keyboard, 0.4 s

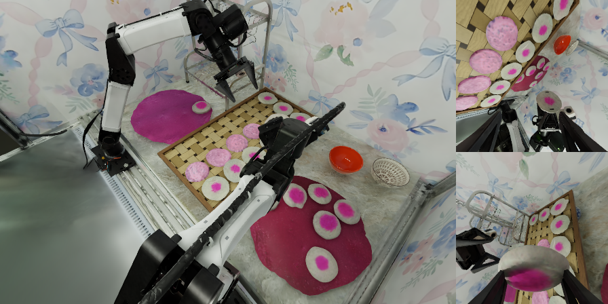R 142 433 415, 20 33 92, 53 76 -38, 68. L 48 412 561, 52 72 -45, 82 -58 2, 79. Camera 672, 0 79 62, 100 0 0

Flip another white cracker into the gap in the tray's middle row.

R> a68 f3 w1 i8 q11 j8 x14 L> a15 r13 s44 k12 e1 j8
